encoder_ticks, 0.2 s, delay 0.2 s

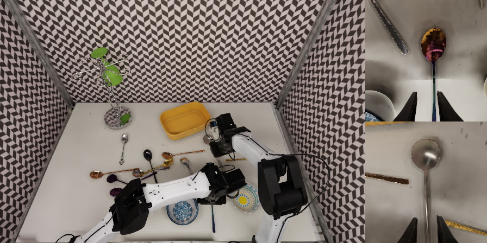R joints 14 106 74 -37 -2 -6, 405 -197 62, 33 11 -94, 35 -94 1, 27. L joints -70 138 124 -71 -10 -67, 201 -143 49, 18 -2 -98, -3 -100 1, 28. Camera -88 -41 889, 62 0 -78, 0 -100 0
2209,3249,2891,1625,2030,1980,27,1255,3622,3456,1244,1936,1284,28

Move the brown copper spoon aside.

2225,3215,2879,1603,2034,1997,28,1347,3460,3285,1308,1959,1515,28
